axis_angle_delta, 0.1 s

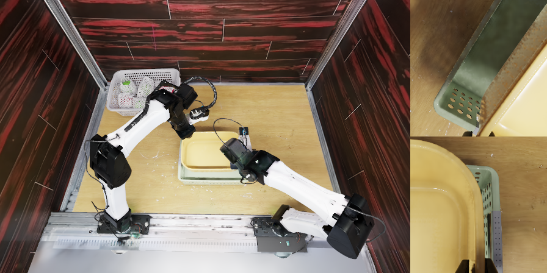R 243 -159 158, 62 -7 -78, 0 -100 8, 9. L 325 56 163, 6 -19 -98, -83 -55 6, 9. Camera -102 -33 916, 49 2 -87, 2 -100 -2

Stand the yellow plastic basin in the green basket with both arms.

right position: 0.1 0.0 -0.4; rotation: 0.34 0.72 -0.60 0.5; gripper: 0.2
left position: 0.2 0.0 -0.1; rotation: -0.86 -0.07 0.51 1.2; gripper: 0.1
